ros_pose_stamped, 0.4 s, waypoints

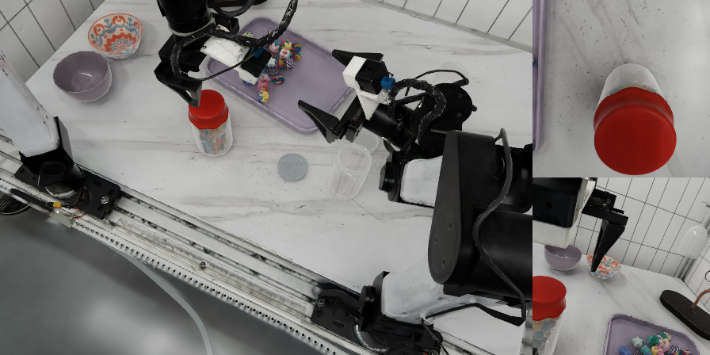R 268 -81 213, 17 98 5, 94 -18 30, 93. L 215 94 191, 2 -9 -100, -100 1 -2, 93. Camera -134 -173 681, 41 19 -89, 42 -91 0
right_pose: {position: {x: 0.2676, y: -0.0810, z: 0.2129}, orientation: {x: -0.453, y: -0.519, z: -0.620, w: 0.375}}
right_gripper: {position: 0.0928}
left_pose: {position: {x: 0.2149, y: 0.0945, z: 0.1908}, orientation: {x: 0.704, y: -0.709, z: 0.039, w: 0.022}}
left_gripper: {position: 0.0929}

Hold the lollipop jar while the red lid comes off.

right_pose: {position: {x: 0.2646, y: -0.0769, z: 0.2075}, orientation: {x: -0.454, y: -0.504, z: -0.623, w: 0.389}}
right_gripper: {position: 0.0934}
left_pose: {position: {x: 0.2077, y: 0.1000, z: 0.1781}, orientation: {x: 0.707, y: -0.707, z: -0.010, w: 0.001}}
left_gripper: {position: 0.0933}
